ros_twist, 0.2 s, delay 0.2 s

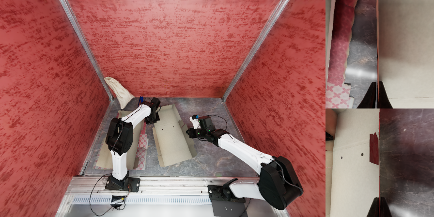R 323 -88 109, 41 51 -76, 31 -86 -41, 2. L 404 170 76, 19 -1 -98, 33 -94 8, 2. Camera -43 67 800, 63 4 -77, 8 -100 1

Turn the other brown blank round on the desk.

right_twist: {linear: {x: -0.027, y: 0.122, z: 0.050}, angular: {x: -0.01, y: -0.01, z: -0.09}}
right_gripper: {position: 0.000}
left_twist: {linear: {x: -0.001, y: 0.113, z: 0.041}, angular: {x: -0.03, y: 0.00, z: -0.10}}
left_gripper: {position: 0.000}
